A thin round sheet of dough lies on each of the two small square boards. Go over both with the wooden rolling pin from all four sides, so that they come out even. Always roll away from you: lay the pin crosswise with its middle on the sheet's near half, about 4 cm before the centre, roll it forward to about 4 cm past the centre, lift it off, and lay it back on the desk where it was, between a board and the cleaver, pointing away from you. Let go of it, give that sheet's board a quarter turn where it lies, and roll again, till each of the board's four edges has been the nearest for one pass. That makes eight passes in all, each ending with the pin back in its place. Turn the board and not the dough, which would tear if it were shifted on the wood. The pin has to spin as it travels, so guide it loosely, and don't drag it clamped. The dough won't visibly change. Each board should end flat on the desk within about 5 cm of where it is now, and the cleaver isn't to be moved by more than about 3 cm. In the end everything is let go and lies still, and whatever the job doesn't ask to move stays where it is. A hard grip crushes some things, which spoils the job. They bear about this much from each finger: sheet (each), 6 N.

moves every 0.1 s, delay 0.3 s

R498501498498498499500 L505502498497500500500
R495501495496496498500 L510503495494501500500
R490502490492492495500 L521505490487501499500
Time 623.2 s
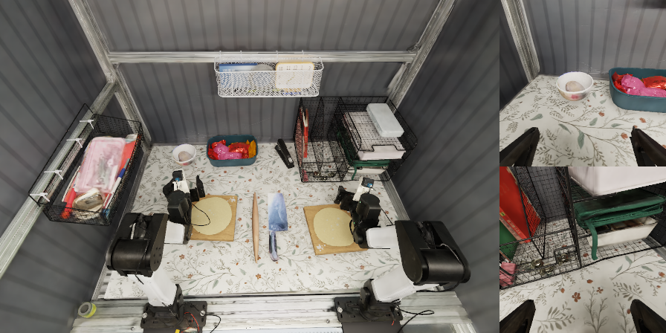C551 R596702385518532593597510478088 L430692394487513598599501513088

R485500485489488493500 L528503485483500498500
R481502481486485491500 L533505482479500498500
R479508479483483490500 L533510482475499498500
R478513478480482490500 L531517480472498499490
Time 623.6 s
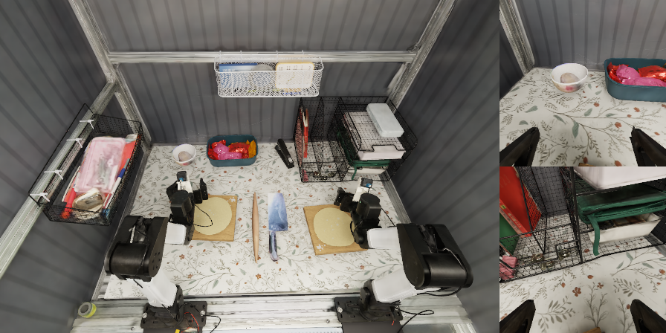C551 R595702383515536592598508481088 L435694392490521597599502510088

R476513478479481489500 L529520477470497499490
R475509479480480489500 L529520474470497500486
R475505480481480490500 L528518473470496500491
R476505479481480490500 L528516472471496500487
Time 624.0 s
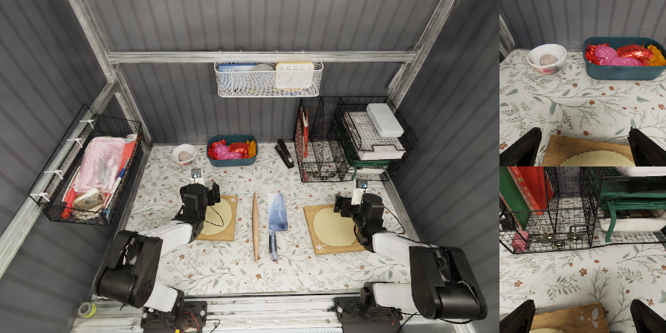C551 R591703377506548588600498494088 L449695387495541591600502504082

R476506477481480490500 L527517472471496500491
R477505476481480490500 L527522471470497501487
R477505475481481490500 L527524469469497502491
R478503475482481490500 L529521469469498501487
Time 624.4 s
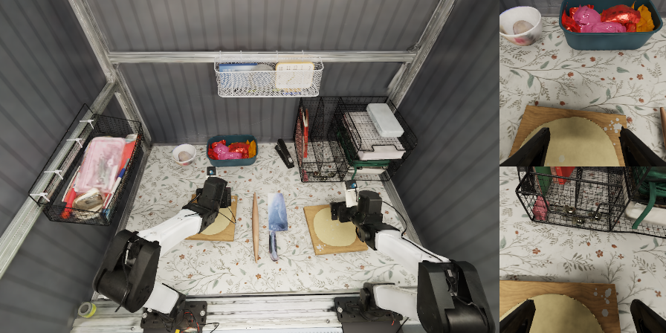C551 R584704372496563578598489514088 L462698381498564577600501502065

R479502475482481490500 L531518469469498500491
R480503475482481490500 L531517468469498500494
R480503474481481490500 L531516466469499500500
R481505474481482490500 L530516465470499500500
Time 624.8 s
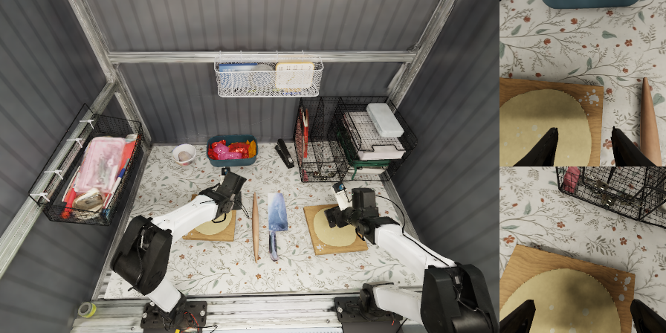C551 R578706365490576564593484534088 L474703375498582557600502501048

R484505474482484490500 L527514466472499500500
R489504479485487492500 L519510471477499501500
R493503482487490493500 L515508474479499501500
R495501485489491493500 L512506478482499501500
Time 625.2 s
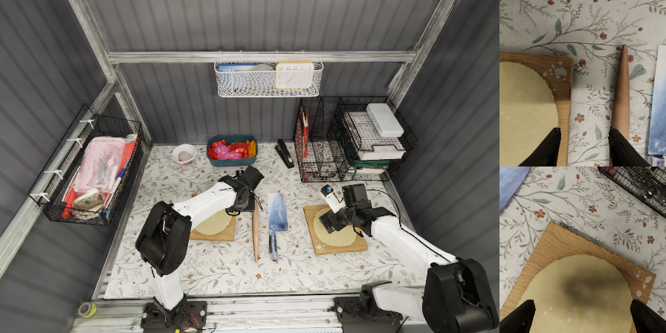C551 R571706360486586549583483553088 L486706369500594534600500499045

R494500487491492494500 L511505481484499501500
R495499489493493495500 L509504482486500501500
R496498491494494495500 L507503483488500502500
R498498493495495496500 L505502486490500502500
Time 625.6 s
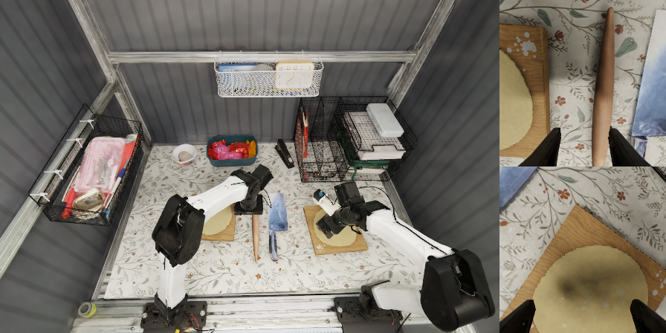C551 R568708355487592537577486563088 L493709364501599517600499499045

R498497494495496496500 L504502488491499502500
R498497494495496497500 L504502488491499502500
R497497494495495497500 L504502489491499502500
R497497494496495497500 L504502489492500502500
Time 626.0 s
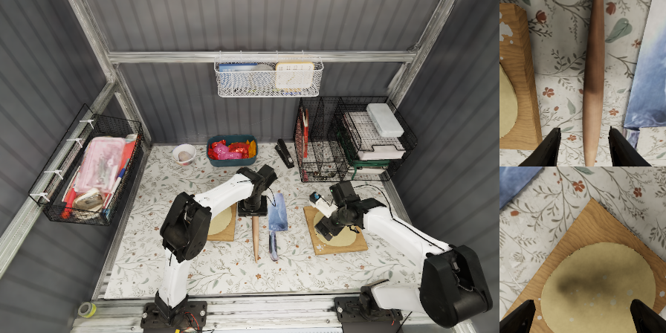C551 R566708353488594531573487567088 L496710361502600508600498499045

R498497495497496497500 L502501490493500502500
R499497496497498498500 L499501491495500502500
R500497498498498498500 L498500493496499502500
R500496499 L497500494496499503500
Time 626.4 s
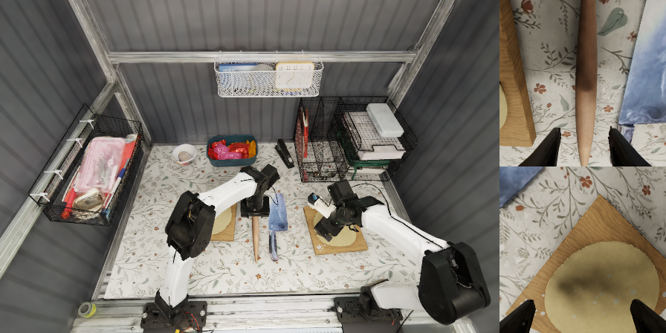C551 R565708352489595528570488570088 L498710360502600504600498499045

R500496499 L497500494497499503500
R500497499 L497500494497499503500
L498500495497500502500
L498500497
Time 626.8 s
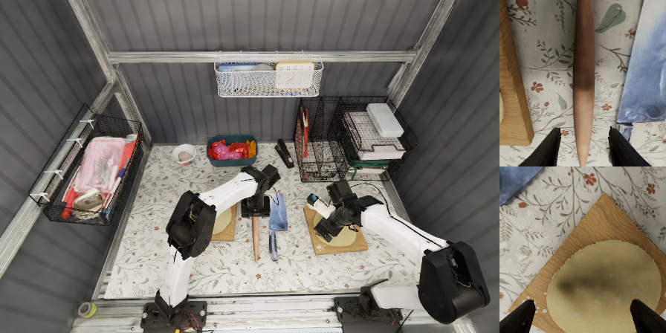C551 R565708351489596527569488571088 L499710360502600502600498499045

hold
hold
hold
hold
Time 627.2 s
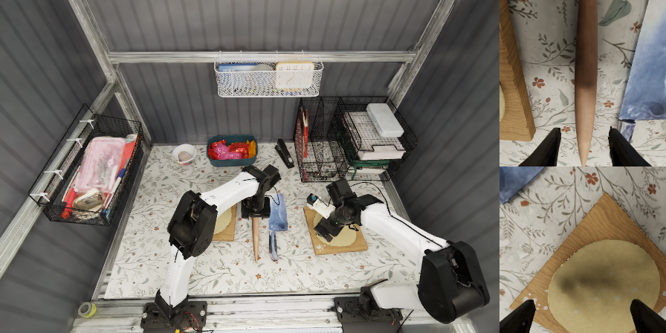C551 R565708351490596526569488572088 L498710358501600500600499499045

hold
L500503501
L501506501
L501509501
L500512501
L499511500
L499513499
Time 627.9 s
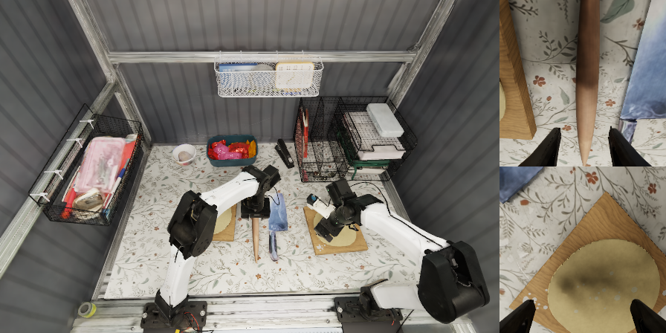C551 R565708351490596526569488572088 L498710358500600499600500499045

L499514499
L499515499
L498516499
L498513498
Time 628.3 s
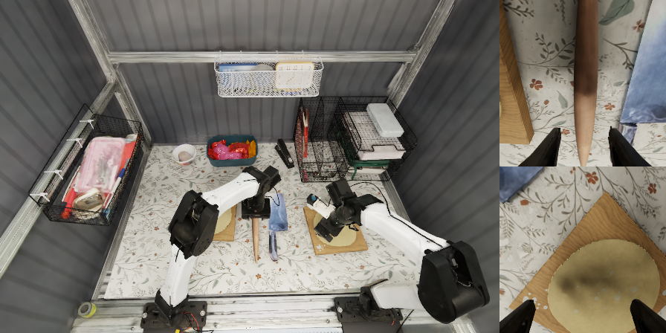C551 R565708351490596526569488572088 L499712358501600499600499499045

L499513498
L499513499
L499515499
L498516499
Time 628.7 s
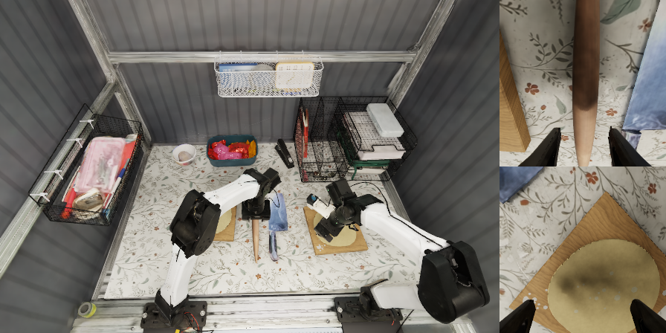C551 R565708351490596526569488572088 L499715358500600499600500499045

L498514498500501501500
L499513498
L499514498
L498515499
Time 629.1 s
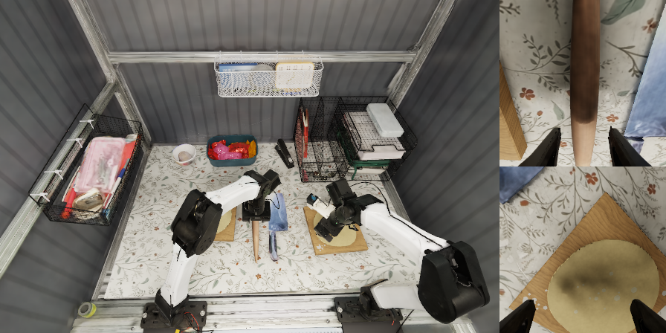C551 R565708351490596526569488572088 L499717359500600499600500499045

L498516499
L497513499500502501500
L497511499
L497510499
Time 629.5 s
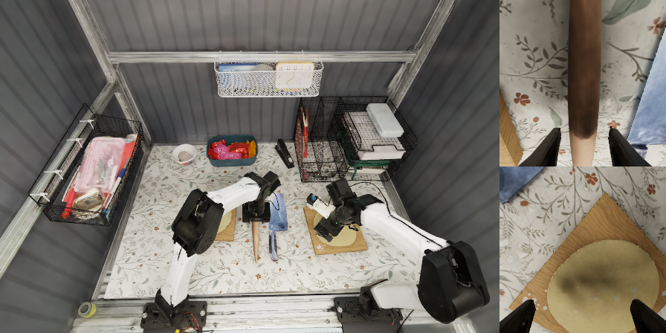C551 R565708351490596526569488572088 L499720359500600499600500499045

L497510498
L497510498
L497511498
L497510498
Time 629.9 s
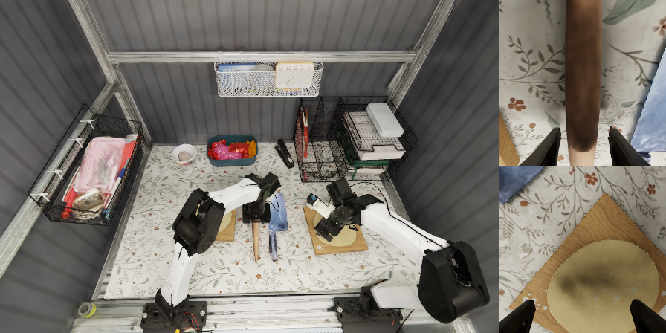C551 R565708351490596526569488572088 L499722359501600500600499499045

L496511498
L496510497
L496511497
L496511498
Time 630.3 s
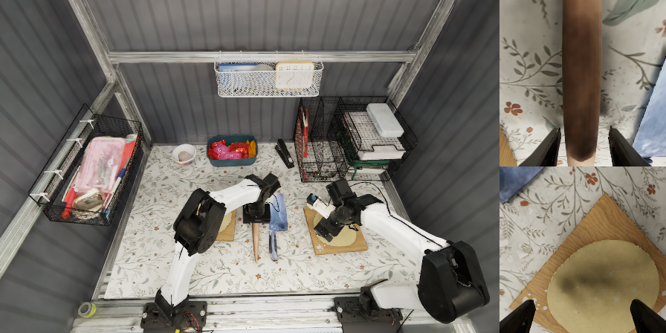C551 R565708351490596526569488572088 L499723359501600500600499499045

L496511498
L497510498
L500500500500500500500
hold
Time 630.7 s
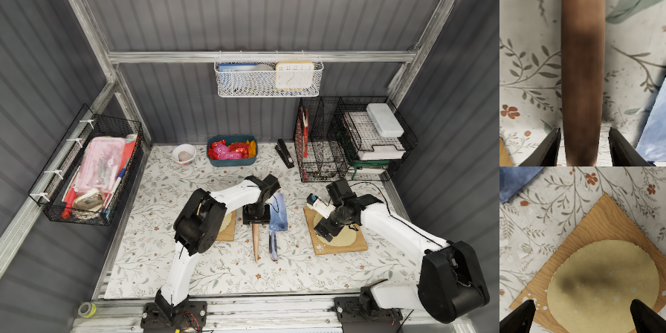C551 R565708351490596526569488572088 L499724359501600500600499499045

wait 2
L499496500500501500500
L498492499500502500500
L499493499500502500475
L499493499500502500475
L499494499500502500486
L499494500501502500493
L500494500501502500493
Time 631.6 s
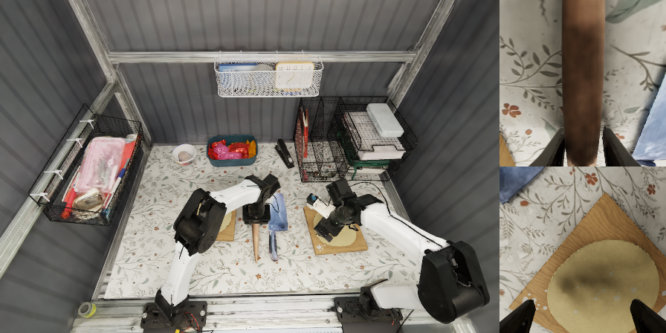C551 R565708351490596526569488572088 L499724359500600499600500499030

L500495501501501499493
L500489501
L500483501
L498470501502504500490
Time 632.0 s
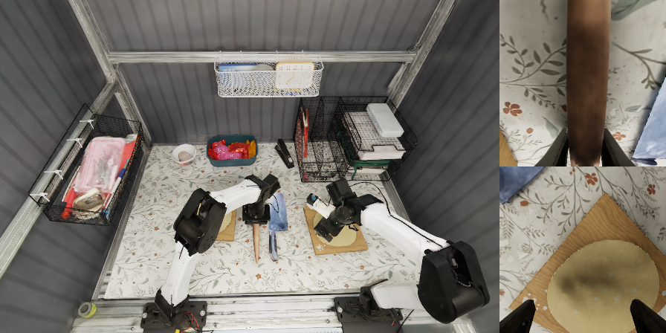C551 R565708351490596526569488572088 L499723358500600499600500498027

L494459501502507500490
L486457500503514500490
L478459499504520501490
L471471499504524502490
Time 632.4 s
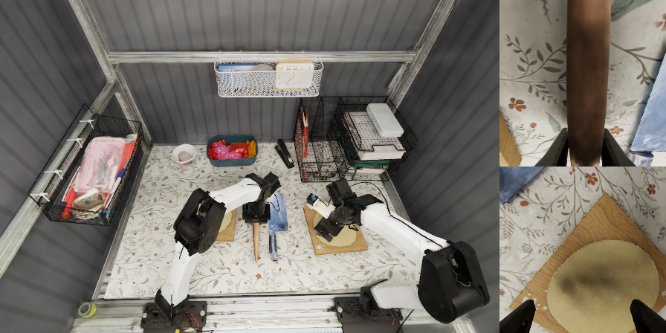C551 R565708351490596526569488572088 L499721359500600498600500496027

L467484500504527504490
L465495498504528505490
L467499499504530505490
L469497501505530504490
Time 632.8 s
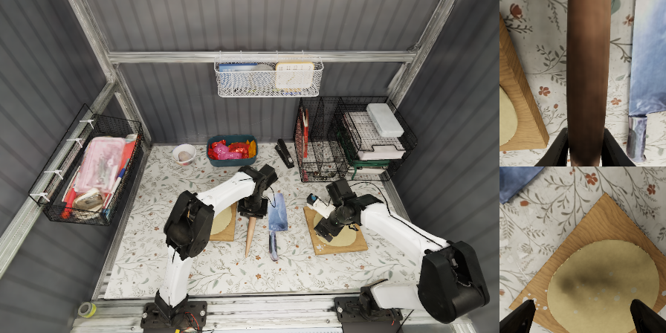C551 R565708351490596526569488572088 L495710359501600501598499478027

L472494505507530503490
L472494506507530502490
L472494505507531502490
L472495505507531502490
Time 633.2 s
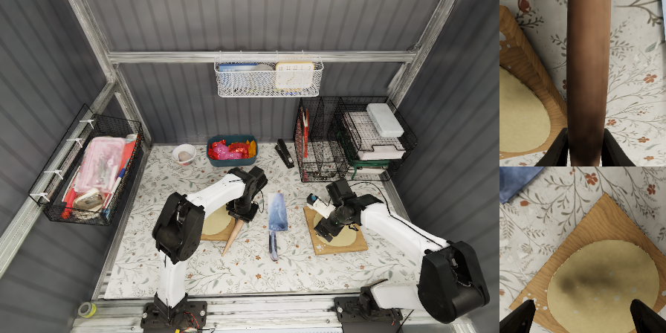C551 R565708351490596526569488572088 L485710358497600500588503453027

L473496505507531502490
L474496506507531502490
L474496506507531502490
L474497506507531502490
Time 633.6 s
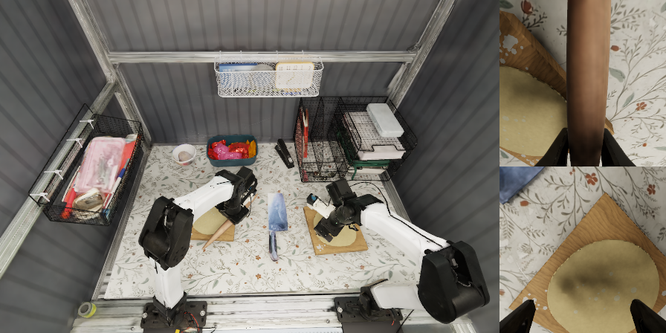C551 R565708351490596526569488572088 L476710358496600504571506430027

L474497505507531503490
L474498505507531503490
L475500505507531502490
L477504505507529502490
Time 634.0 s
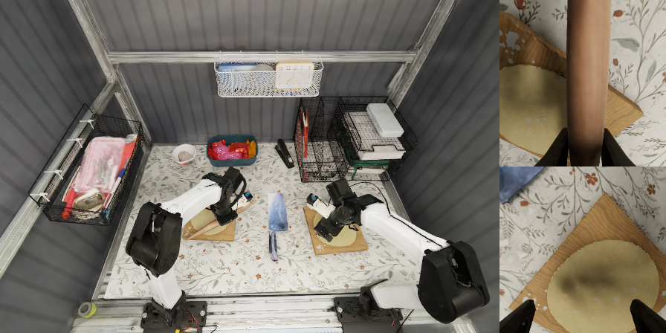C551 R565708351490596526569488572088 L468710359497600508548508413027

L481507505506526501490
L486507505506522501490
L492504506506516500490
L495504506505512499490
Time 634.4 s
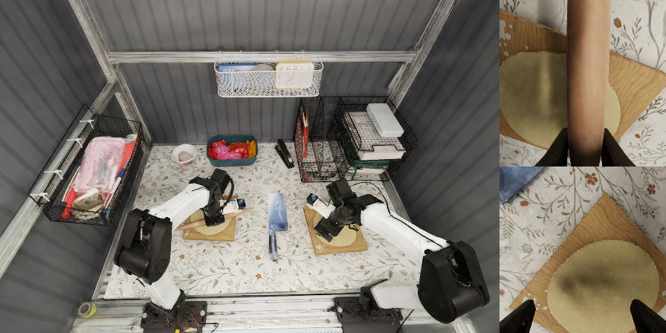C551 R565708351490596526569488572088 L459711359497599511523512403027

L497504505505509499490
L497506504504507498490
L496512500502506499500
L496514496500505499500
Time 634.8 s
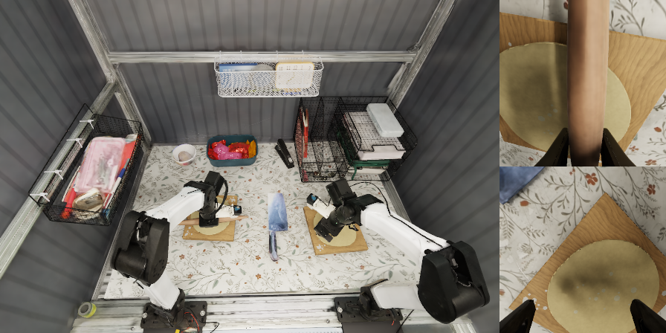C551 R565708351490596526569488572088 L456712360497599514507514401024

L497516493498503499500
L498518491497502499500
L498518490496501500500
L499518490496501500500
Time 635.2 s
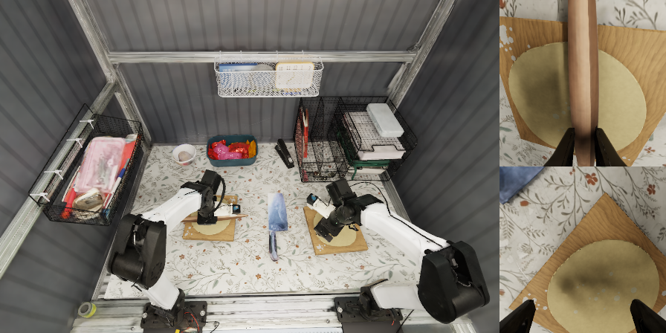C551 R565708351490596526569488572088 L456711363499598520502520402017

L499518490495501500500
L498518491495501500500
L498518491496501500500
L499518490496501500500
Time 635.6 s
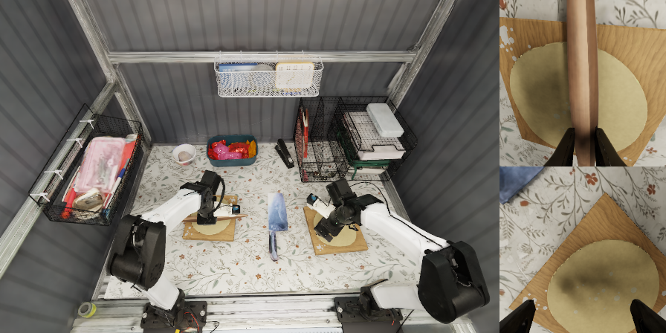C551 R565708351490596526569488572088 L455711363499598521501521402017

L498518491495500500500
L499518491495500500500
L499510496495500500500
L500501501495500500500
L500501501496500500523
L500502500497500499523
L500503498498500499513
L500503499
L501503500
L501502500
